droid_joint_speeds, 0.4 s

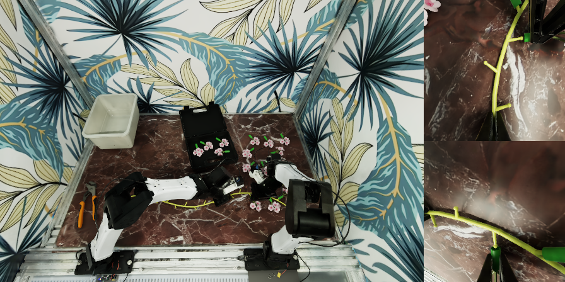R joints -6 91 47 -50 -20 -17, 229 -270 20, -5 35 -93, 16 -92 -36, 9. L joints -60 124 83 -15 6 11, 247 -160 14, 17 -53 -83, -95 -30 0, 5. Camera -99 -74 880, 60 -2 -80, -2 -100 1

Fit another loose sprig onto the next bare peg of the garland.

[0.00, 0.00, -0.01, 0.07, -0.05, 0.00, 0.97, 0.00, 0.00, -0.01, 0.01, 0.00, 0.00, 1.00]
